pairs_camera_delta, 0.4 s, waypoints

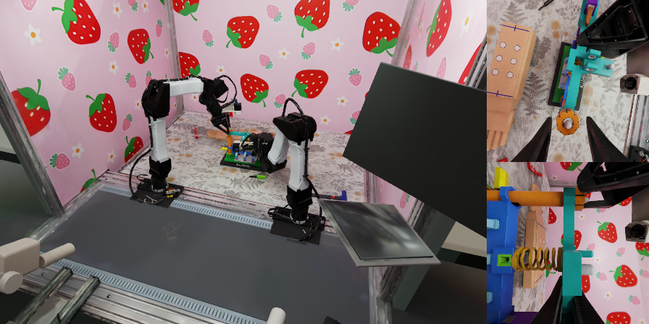R 45 -118 1409, -25 -56 79, 0 -82 -58, 14. L -74 -156 1425, 48 76 43, -6 52 -85, 49. Camera 872, 0 -82 -58

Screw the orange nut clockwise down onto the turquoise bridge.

R: position x=+0 y=+0 z=+0 rotation rx=+0.0 ry=-0.1 rz=+0.0 grip=-13 | L: position x=+1 y=-10 z=+3 rotation rx=+3.5 ry=-19.2 rz=-14.3 grip=+1
